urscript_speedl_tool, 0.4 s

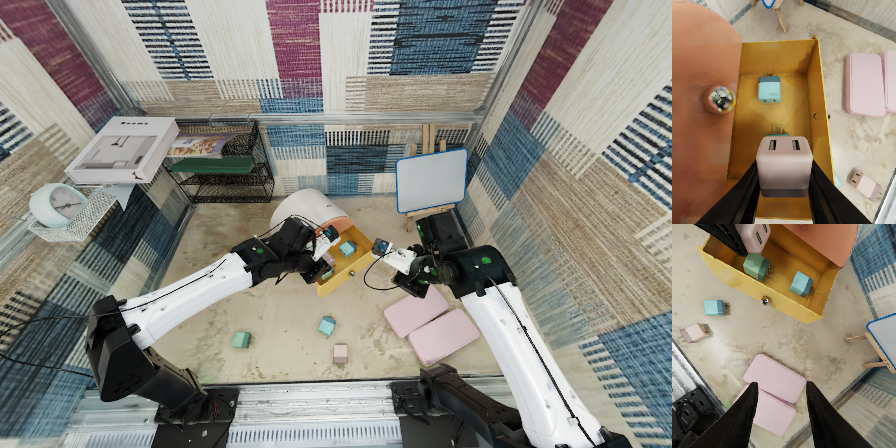R 153 549 288, -27 87 41, 48 -25 84, 51. L -43 613 352, 49 78 40, 60 2 -80, 41. Camera 800, -1 78 63, 100 1 0

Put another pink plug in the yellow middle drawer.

speedl(in_tool([0.000, 0.000, 0.000, 0.00, 0.01, 0.01]), a=5) # right
rq_move(111) # right
speedl(in_tool([0.000, 0.000, 0.002, 0.00, -0.02, 0.00]), a=5) # left
rq_move(173) # left
